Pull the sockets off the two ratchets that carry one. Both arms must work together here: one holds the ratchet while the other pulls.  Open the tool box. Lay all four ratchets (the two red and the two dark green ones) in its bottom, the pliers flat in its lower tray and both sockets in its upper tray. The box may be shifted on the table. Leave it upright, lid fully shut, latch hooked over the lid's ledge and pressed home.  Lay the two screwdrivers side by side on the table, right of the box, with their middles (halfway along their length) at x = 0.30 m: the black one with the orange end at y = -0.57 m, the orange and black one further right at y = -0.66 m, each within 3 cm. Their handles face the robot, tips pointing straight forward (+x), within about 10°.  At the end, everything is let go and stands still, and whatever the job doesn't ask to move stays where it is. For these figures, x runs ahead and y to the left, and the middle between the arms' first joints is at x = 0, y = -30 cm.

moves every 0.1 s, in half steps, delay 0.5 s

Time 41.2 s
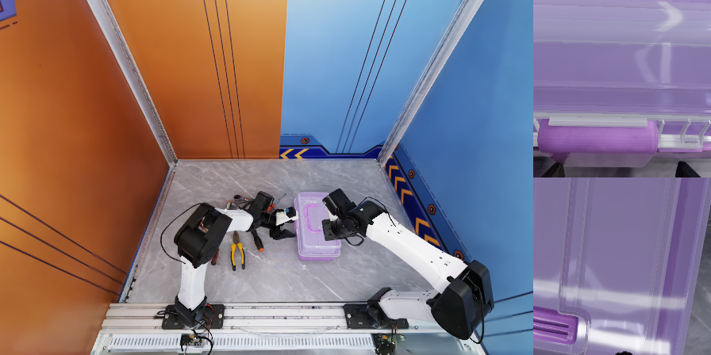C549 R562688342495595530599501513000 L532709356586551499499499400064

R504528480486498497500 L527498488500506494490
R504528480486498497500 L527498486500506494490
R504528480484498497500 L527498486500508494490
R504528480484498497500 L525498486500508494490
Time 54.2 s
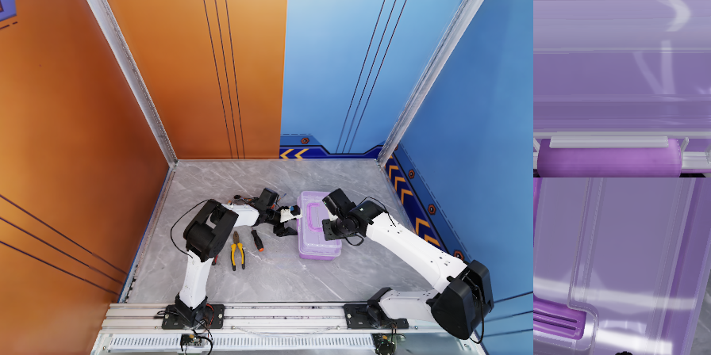C549 R562688342496595530599501513000 L536711360585552496493503400068

R502528478484498497500 L515498509
R504528478484498497500 L513498509
R504528480484498497500 L513498509
R504528478484498497500 L510502503504502502494
R504528478484498497500 L506506498504504504494
R502528478484498497500 L506504498504504504488
R502528478484498497500 L506504498504504502488
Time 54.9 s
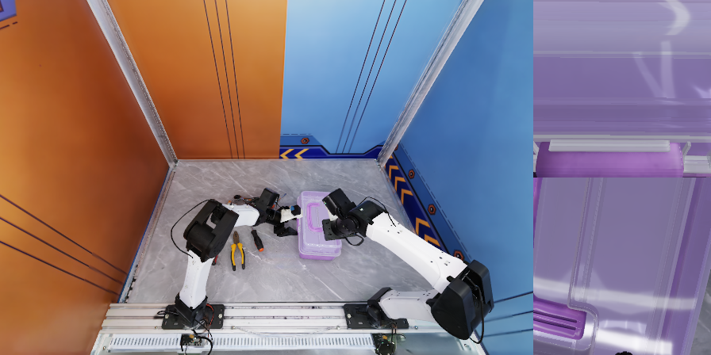C549 R562688342496595530599501513000 L536711360585552496494502400068

R504528478484498499500 L498494500507504515488
R504528480484498499500 L492484501510504527488
R502528478484498497500 L484484497509504535488
R502528478484498497500 L479486492507504537488
R502528478484498497500 L477486492507504535494
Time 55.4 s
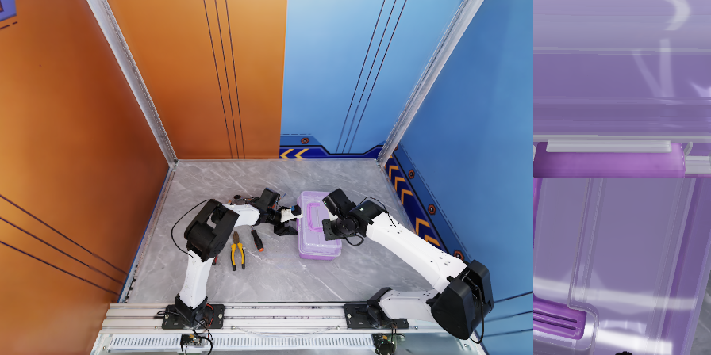C549 R562688342496595530599501513000 L536712360585553495493502400056

R504528478484498497500 L475484492507504535494
R504528478484498497500 L471484492507504537494
R504528478484498497500 L475484492508504531504
R504528478484498497500 L481486490506504521500
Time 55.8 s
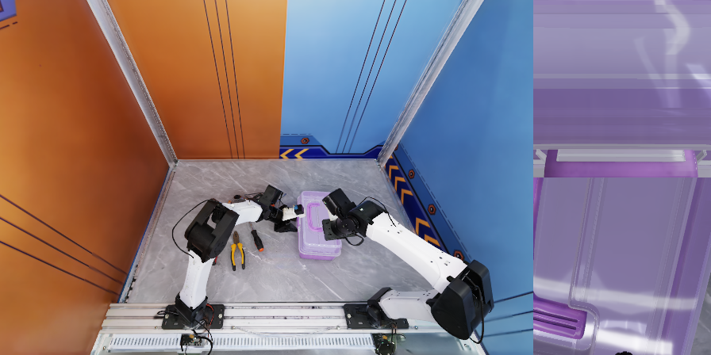C549 R562688342495595530599501513000 L536712361578562496493503400046

R502528478484498497500 L485490491507504513500
R504528478484498497500 L487490491505504508500
R504528478484498497500 L489492491505504508500
R504528478484498497500 L489492491505504508500
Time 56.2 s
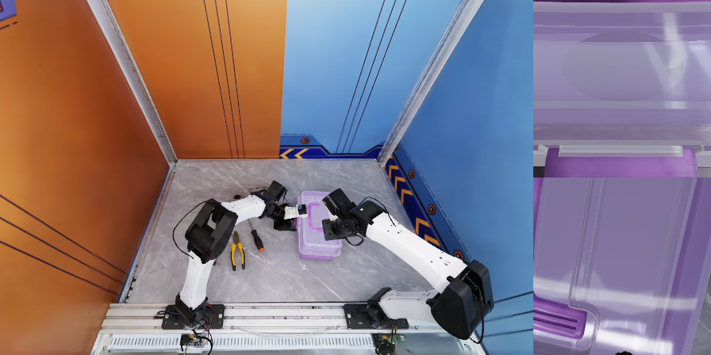C549 R562688342495595530599501513000 L533711361567574497492503400046

R504528478484498497500 L489492491505504508500
R504528478484498497500 L489492491505504508500
R502528478484498497500 L489492491505504506500
R502528478484498497500 L489492491505504506500
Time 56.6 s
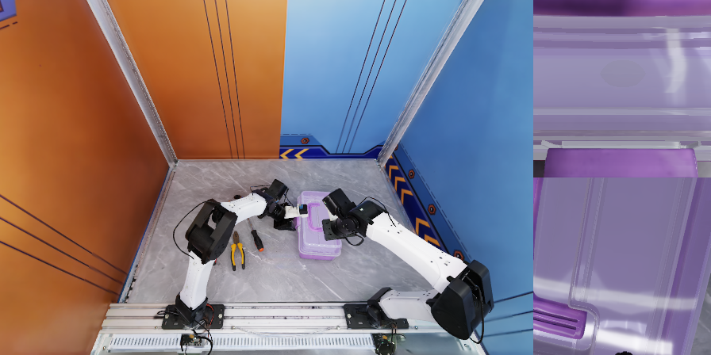C549 R562688342495595530599501513000 L533710361564577497492503400046

R504528478484498497500 L489492491505504506500
R504528478484498497500 L489492491505504506500
R504528478484498497500 L489492491505504506500
R504528478484498497500 L489492491505504506500
R504528478484498497500 L491492491505504506500
R504528478484498497500 L493496491506506504500
R504528478484498497500 L496498494506506502500
R504528478484498497500 L498500494504506502500
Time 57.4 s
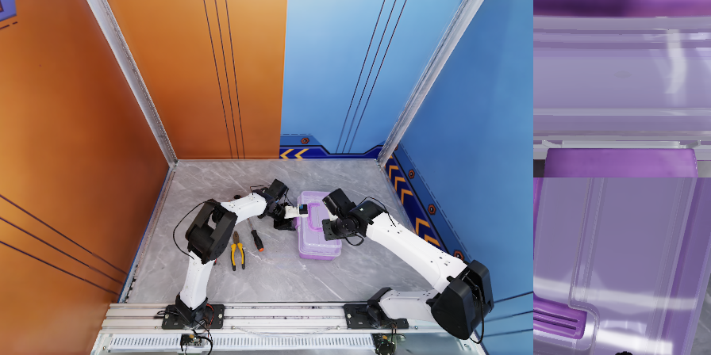C549 R562688342495595530599501513000 L533710361564577497492503400046

R504528478484498497500 L498500494504508502500
R504528478484498497500 L498500494504508502500
R504528478484498497500 L498500494504508500500
R504528478484498497500 L498500494504508500500
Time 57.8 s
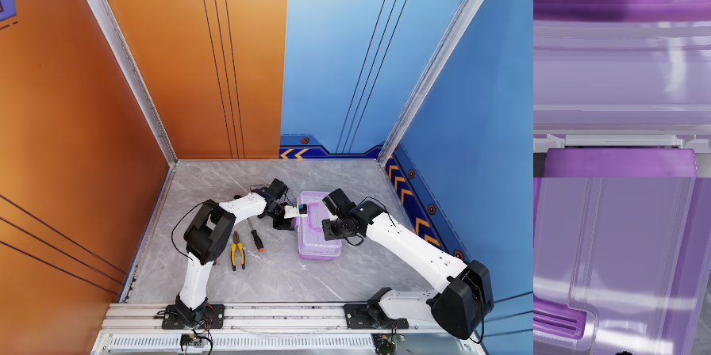C549 R562688342495595530599501513000 L531709361562578498493503400046

R504528478484498497500 L498500494504508500500
R504528478484498497500 L498500494504508500500
R504528478484498497500 L498500494504508500500
R504528478484498497500 L498500494504508500500
R504528478484498497500 L503490492503508490500
R504528478484498497500 L507482491500508480500
R504528478484498497500 L511474489496508470500
R504528478484498495500 L519468489495510461500
R506528478484498495500 L521470488493512457500
R506528478484498495500 L523470484494512455500
R508528481484500495500 L524468482492514453500
R508528479484498495500 L524464480490514451500
R508528479484498495500 L522472478488516445500
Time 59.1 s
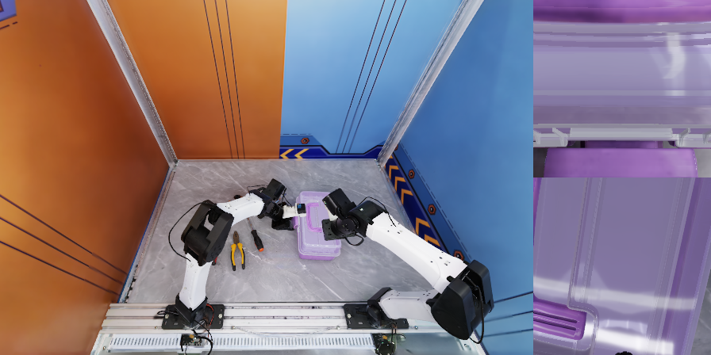C549 R562688342494595530599502513000 L531708361566575498494503400046

R506528478486498495500 L522478476485516437500
R506528478484498495500 L520478476485518433500
R508528479486498495500 L520480474485518433500
R508528481486500495500 L520484476487520439500
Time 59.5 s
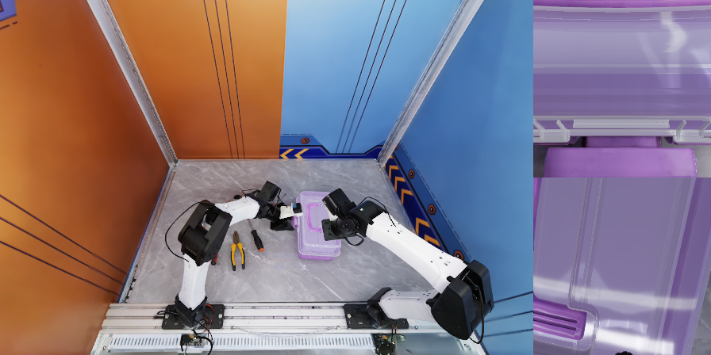C549 R562688342494595530599502513000 L531708361575567498494503400046

R508528481486498495500 L520486474488520445500
R508528481486498495500 L518482473489520457500
R508528481486500495500 L516480473489520463500
R508528479486498495500 L514478475490520471500
